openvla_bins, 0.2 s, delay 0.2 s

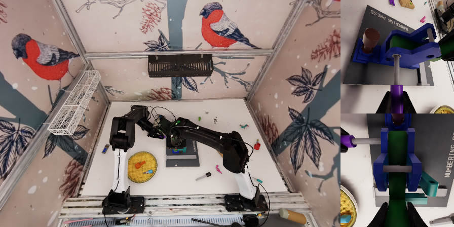R 32 191 848, 0 52 85, 100 -1 0, 24. L -52 147 932, 76 61 23, 1 34 -94, 16. Camera 883, -1 -64 -77

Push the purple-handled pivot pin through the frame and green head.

128 128 128 128 128 128 59 131 128 128 128 128 128 33
